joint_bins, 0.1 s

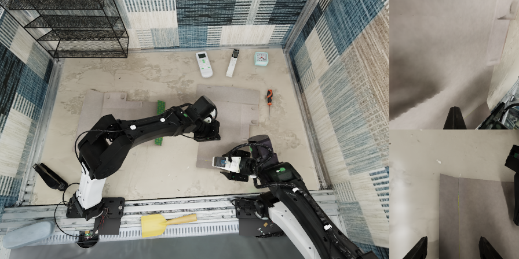R joints 21 44 21 -37 -29 -59, 150 -163 63, 23 60 -76, 97 -13 19, 55. L joints -51 124 86 -21 27 -54, 263 -145 39, -7 -64 -76, -7 -76 65, 0. Camera -11 -49 807, 37 0 -93, 1 -100 1

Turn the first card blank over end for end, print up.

129 129 125 129 129 132 155 128 128 128 128 129 128 0
